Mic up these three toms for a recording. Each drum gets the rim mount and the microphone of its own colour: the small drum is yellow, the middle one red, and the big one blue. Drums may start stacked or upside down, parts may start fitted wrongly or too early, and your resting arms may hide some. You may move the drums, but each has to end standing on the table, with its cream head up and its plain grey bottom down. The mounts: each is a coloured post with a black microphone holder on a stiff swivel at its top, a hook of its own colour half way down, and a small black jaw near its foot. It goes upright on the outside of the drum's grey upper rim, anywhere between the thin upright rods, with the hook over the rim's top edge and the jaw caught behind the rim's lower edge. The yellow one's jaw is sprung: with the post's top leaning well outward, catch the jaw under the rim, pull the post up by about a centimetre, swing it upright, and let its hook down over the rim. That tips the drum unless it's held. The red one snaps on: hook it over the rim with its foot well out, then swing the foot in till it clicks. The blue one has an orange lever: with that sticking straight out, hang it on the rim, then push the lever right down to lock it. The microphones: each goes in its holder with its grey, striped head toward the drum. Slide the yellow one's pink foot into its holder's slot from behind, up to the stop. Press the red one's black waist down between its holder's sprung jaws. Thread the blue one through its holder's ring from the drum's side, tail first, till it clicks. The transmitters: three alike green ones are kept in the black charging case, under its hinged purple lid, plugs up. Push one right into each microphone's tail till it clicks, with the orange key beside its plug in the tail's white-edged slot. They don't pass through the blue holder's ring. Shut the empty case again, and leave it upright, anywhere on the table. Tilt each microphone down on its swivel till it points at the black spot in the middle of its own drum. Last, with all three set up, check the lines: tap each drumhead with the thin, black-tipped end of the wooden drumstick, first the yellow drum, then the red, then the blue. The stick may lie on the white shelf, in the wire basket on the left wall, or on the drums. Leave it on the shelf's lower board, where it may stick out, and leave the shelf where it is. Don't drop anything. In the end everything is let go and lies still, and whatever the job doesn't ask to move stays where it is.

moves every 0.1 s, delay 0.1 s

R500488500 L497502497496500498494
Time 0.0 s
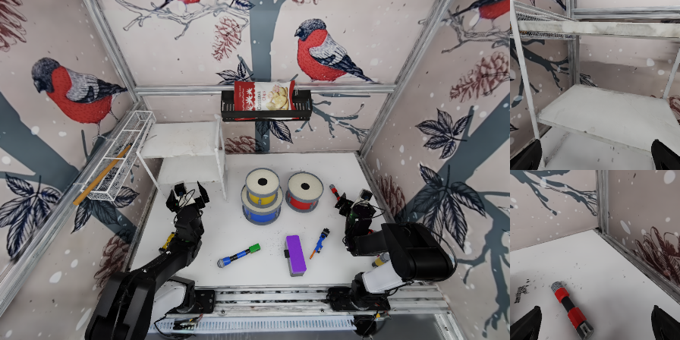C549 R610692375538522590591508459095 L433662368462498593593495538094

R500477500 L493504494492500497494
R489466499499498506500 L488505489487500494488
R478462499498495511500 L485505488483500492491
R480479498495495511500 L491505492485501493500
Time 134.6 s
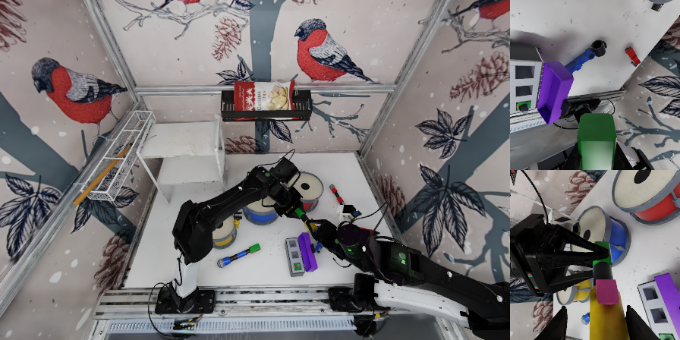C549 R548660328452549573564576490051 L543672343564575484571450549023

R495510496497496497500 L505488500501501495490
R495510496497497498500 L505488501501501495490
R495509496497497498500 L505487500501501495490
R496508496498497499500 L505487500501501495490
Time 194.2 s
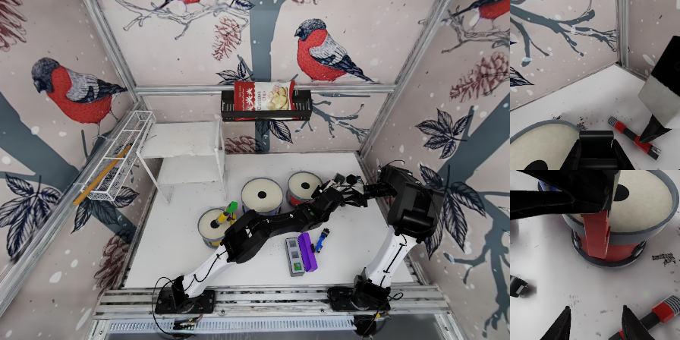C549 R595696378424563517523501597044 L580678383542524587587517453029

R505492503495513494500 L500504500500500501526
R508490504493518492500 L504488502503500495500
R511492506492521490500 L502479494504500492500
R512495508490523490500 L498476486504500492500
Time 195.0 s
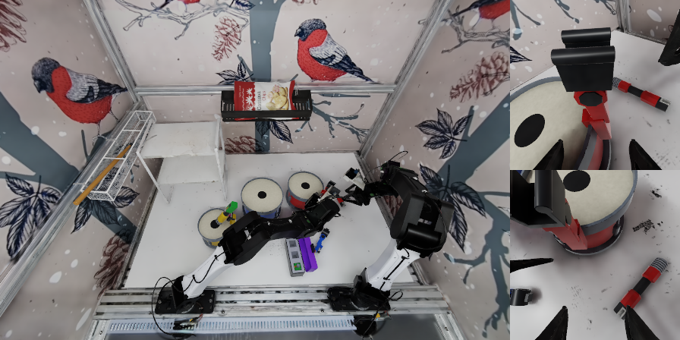C549 R599691378444578530557510581050 L574691375538537585583527451055

R514505510491525488500 L504442500508498483500
R514506510491525488500 L502455502506498486500
R515508510491525488500 L501461501505498488500
R515509511492525488500 L500462502505498488500
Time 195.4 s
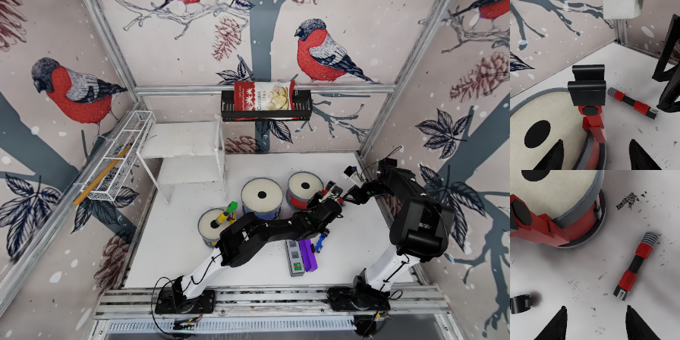C549 R601693378459586530575513565050 L575685374540532586584524452055

R516511511492526487500 L500464502505498489500
R516511510493526487500 L501470502504499491500
R516513511493525487500 L501482500502500494500
R516514511494524487500 L501495500
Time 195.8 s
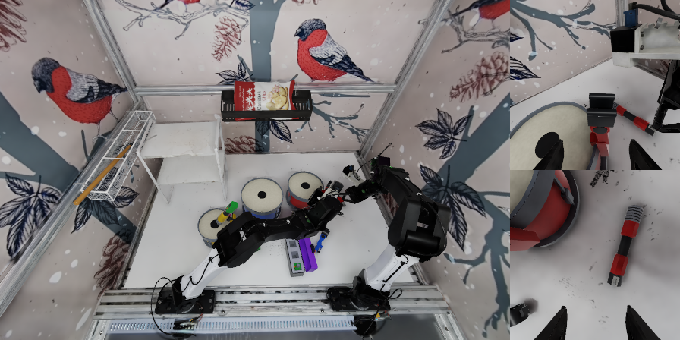C549 R604696379476593527589510545050 L575676375541524588587518454055

R514511511497519490500 L501504500
R511513512498514492500 L501507500
R509515512499510494500 L501506499
R507517512500507495500 L501506499
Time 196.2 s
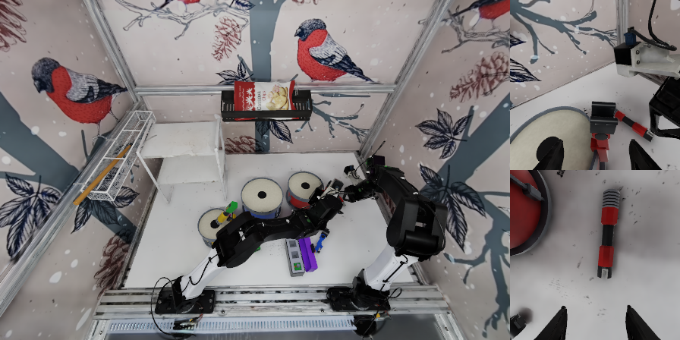C549 R606697379487596526595505530050 L575675375542524588587517454055

R505519512500505496500 L501506499
R505518512500504497500 L501506499
R504517513500504497500 L501506499
R503515512501503497500 L501506500
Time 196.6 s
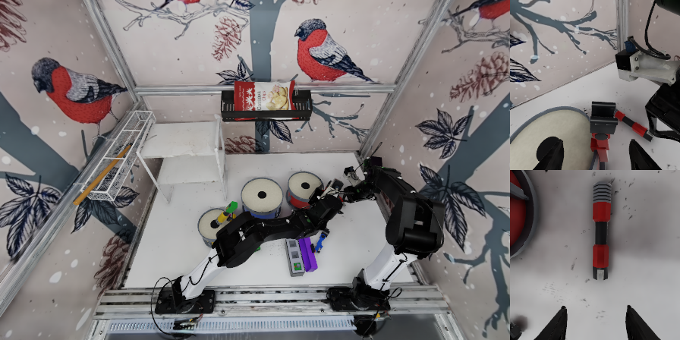C549 R607701379490596525597504526050 L575675375542524588587517454055

R503512511501502497500 L500506500
R502510511501501497500 L500506500
R503508511 L501506499
R502508511 L501505500
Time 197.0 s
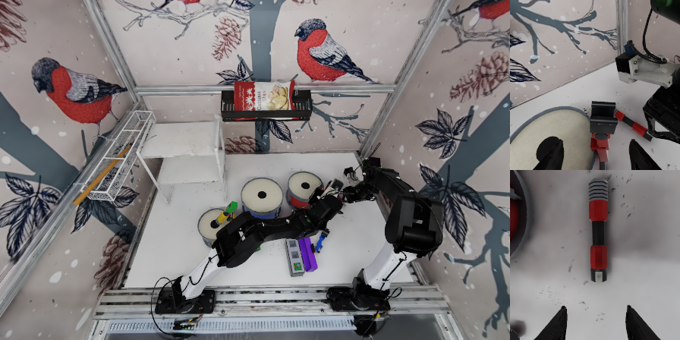C549 R607702379491597524597503524050 L575675375542524588587518454055

R502507511 L500505500
R502505510 L500504500
R502501508 L501503500
R502498506 L501503500
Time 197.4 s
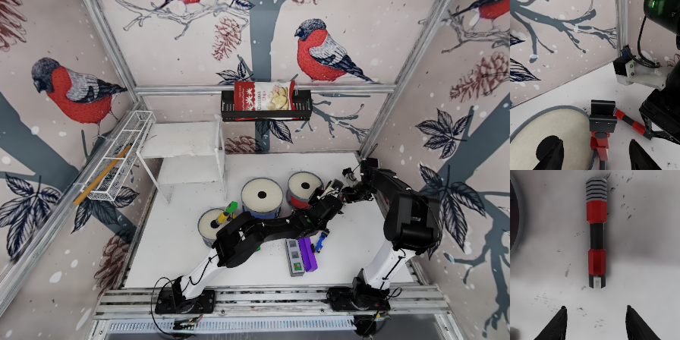C549 R608704381493597524597501524051 L575675375542524588587518454055

R501497504 L500503500
R500498503 L500503500
R500498502 L500503500
R500498502 L500502500
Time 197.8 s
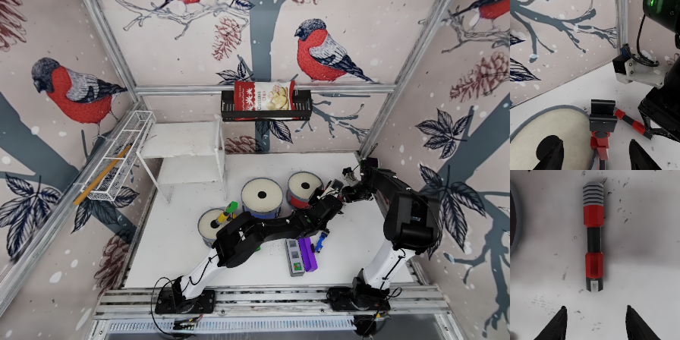C549 R608704382493596525597500524051 L575676375542525588587518454055

L500502500
L500502500
L500502500
R499501498 L500503500
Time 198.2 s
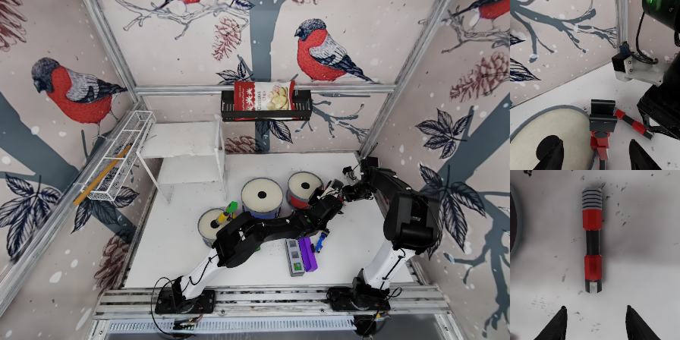C549 R608704383493596526597500524051 L575676375542525588587518454055

L500502500
L500502500
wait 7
R499510502
R498519505
R497528508500499500500
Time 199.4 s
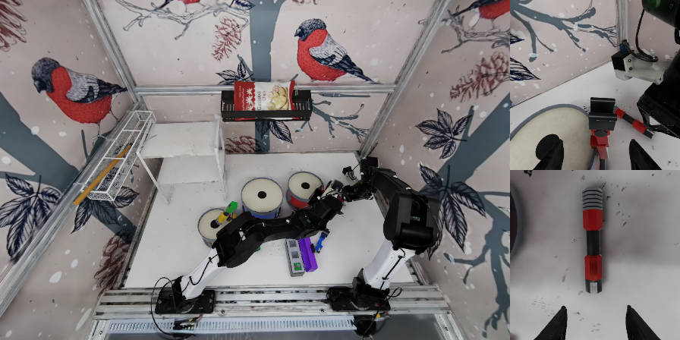C549 R608705383493596526597500524051 L575676375541525588587518454055

R496534510
R497531511
R498527512
R499520511
